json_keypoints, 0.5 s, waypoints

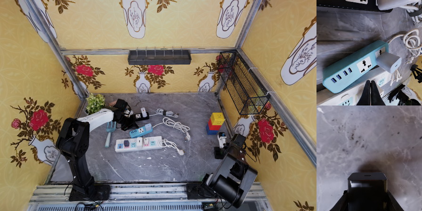R 198 -432 29, 36 -6 -93, -6 -100 4, 48. L 360 83 84, 8 -57 -82, 13 -81 57, 0. Camera -134 -62 882, 65 0 -76, -1 -100 -1
{"right": {"points": [154.3, -424.0, 140.1, 200.2, -397.6, 27.2, 195.9, -465.8, 30.2]}, "left": {"points": [350.8, 151.0, 182.2, 361.2, 74.8, 89.5, 358.6, 91.0, 78.1]}}

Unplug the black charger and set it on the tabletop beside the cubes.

{"right": {"points": [153.9, -420.5, 133.0, 197.5, -408.3, 21.2, 196.4, -433.3, 20.8]}, "left": {"points": [350.7, 151.1, 182.4, 361.2, 74.8, 89.8, 358.6, 91.0, 78.4]}}
